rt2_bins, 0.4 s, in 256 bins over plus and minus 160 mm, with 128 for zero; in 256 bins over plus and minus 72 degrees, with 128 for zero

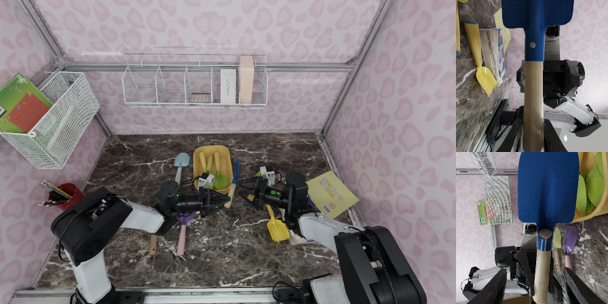R 309 -106 175, 38 91 -18, -9 -16 -98, 60. L 271 -57 160, 4 -100 -1, 6 -1 100, 21. Camera -45 -59 803, 64 -1 -77, -1 -100 0

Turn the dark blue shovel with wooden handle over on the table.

0 135 94 108 94 153 103 88 81 129 130 163 142 140 255
